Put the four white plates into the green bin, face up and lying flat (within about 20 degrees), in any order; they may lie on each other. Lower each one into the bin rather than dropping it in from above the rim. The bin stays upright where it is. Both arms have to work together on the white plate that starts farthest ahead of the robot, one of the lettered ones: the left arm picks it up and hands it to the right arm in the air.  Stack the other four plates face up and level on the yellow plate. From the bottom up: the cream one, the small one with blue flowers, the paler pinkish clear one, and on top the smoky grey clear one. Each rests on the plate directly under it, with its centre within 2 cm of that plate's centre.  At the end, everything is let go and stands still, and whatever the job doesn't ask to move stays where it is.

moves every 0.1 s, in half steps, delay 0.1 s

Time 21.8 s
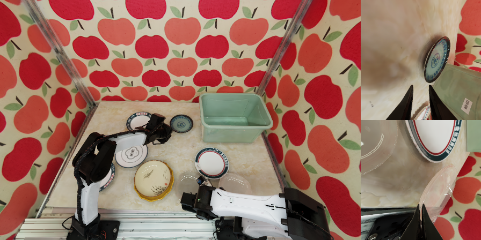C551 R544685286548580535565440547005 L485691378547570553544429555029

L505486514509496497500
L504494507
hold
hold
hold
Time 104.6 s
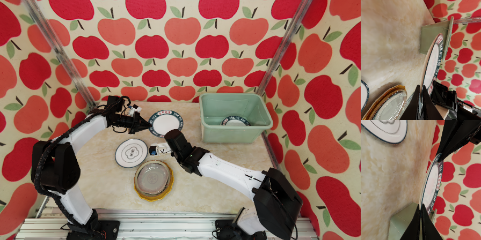C551 R486656348471551581483414548004 L462656363586549515548413510013

R490434515519502518497 L482528495488496511511
R491436514518504516497 L468524492488496511506
R494442511515504516497 L456518492490496512500
R518440516517512509497 L442502491491496511500
R540430525521524508497 L430490492493496510500
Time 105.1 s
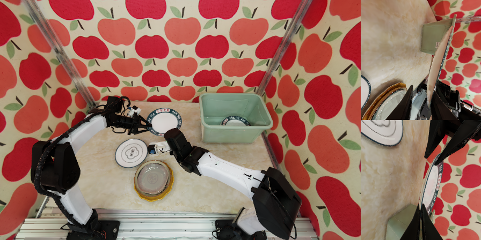C551 R485654349469548582484412546004 L460656361585551513549414512030

R560420532524532505497 L425504485493496510500
R578412539528542504497 L427524478493496512500
R598406546530550502497 L427544472490496512500
R617396552530562502497 L420558468487494515500
R617394546528562504497 L423554465490496515500
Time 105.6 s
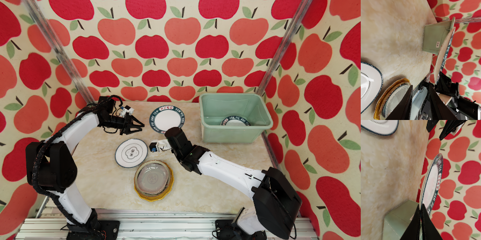C551 R490651353479545587484411542004 L450656360585551513550414513031

R600404527524552505497 L439546464495502513500
R594424519518548505497 L445540464497504511500
R593438514513548505497 L445540464495504510500
R600444516508552506497 L442542464494502511500
R600448516507554507497 L443544463493502510500
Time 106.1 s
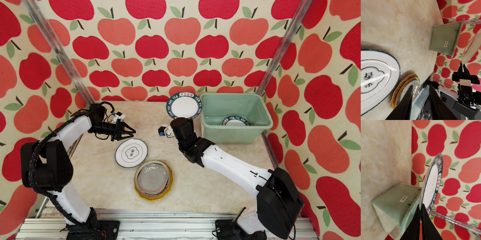C551 R505640361505536593494407536004 L439663356583554513552416514031

R599462514505554509497 L445548461493504510500
R597480513503554506497 L446548460493504510500
R596494512498556504497 L445552459490504510500
R596496512497556506497 L446556457487504509500
R596490509500556508497 L446556457486504508500
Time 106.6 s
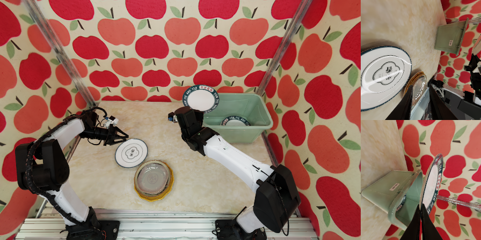C551 R520635367529535589509406534004 L429669353582556515555417512031

R600488505501556507497 L448556456486504508500
R600490502501556507497 L449550457489504505500
R599492500501556504497 L450546459490506504500
R595494499500556503497 L452544460490506504500
R594494495499556501497 L453544459490506504500
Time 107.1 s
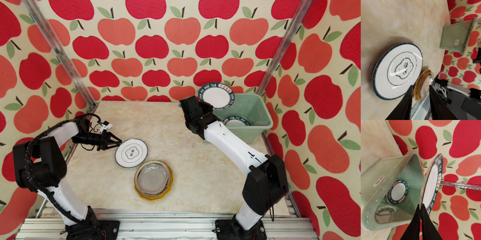C551 R533634373549538579524408530004 L421675350581557515556418511031

R592494493497554500497 L455544460490504504500
R594494489497554500497 L456544459491504503500
R574494480496542496497 L470536462489504502500
R569496477496540493497 L473534462487504501500
R563496474496536490497 L477532464487504501500
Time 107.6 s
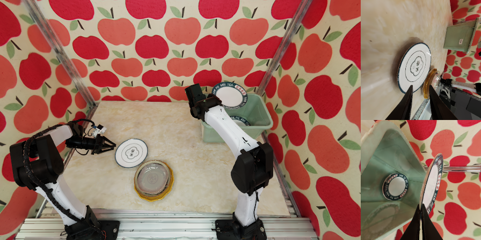C551 R546634378566544561539411522004 L411681348580558517558419508031

R563492479499536490497 L474532464486504500500
R556492475498530489497 L480528464486502500500
R552488473498528486497 L486526464486504500500
R546486473498526486497 L488522467486504500500
R543484476498524486497 L488524467484502498500
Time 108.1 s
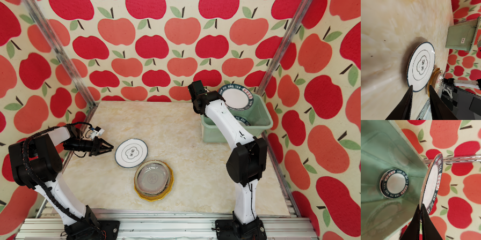C551 R552635380572546552545412516004 L408684347579558518558419506031

R546486476496524484497 L487524468483502499500
R548486475495524483497 L488524467483502499500
R546484476496522481497 L488522467484502498500
R542484474496520481497 L488522467484502498500
R536484471496518481497 L493518469484502498500
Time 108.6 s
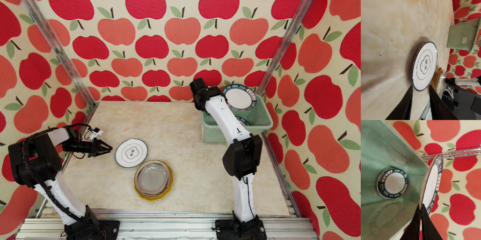C551 R556636381575547546547413511004 L405686347579558519558419505031

R531480471496514481497 L497516470483502499500
R528480471496512481497 L500514470483502499500
R528480471495510480497 L500514470482502498500
R526480473495510480497 L500512470483502497500
R526480473495510480497 L500512470483502497500
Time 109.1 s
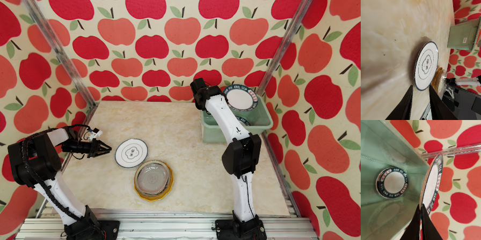C551 R557636381577547544548413510004 L405687347579558519558419505031

R523480475495508483497 L499510473484502498500
R519484479495506486497 L502506479489502500500
R513486485498504489497 L503502486493502498500
R507488490499502493497 L503500492
R503492494
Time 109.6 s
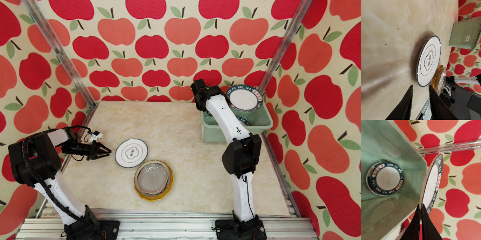C551 R560634379581542540542410510004 L404688343580559514558419510031

R502496496
hold
hold
R499494499
R500492500
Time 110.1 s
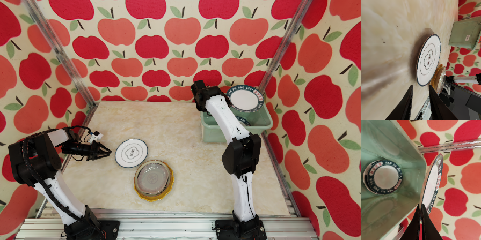C551 R560635378582541539540409511004 L405688343580559513558419510031

R500492500
R499492501
R499492501
R499494501
R499496501
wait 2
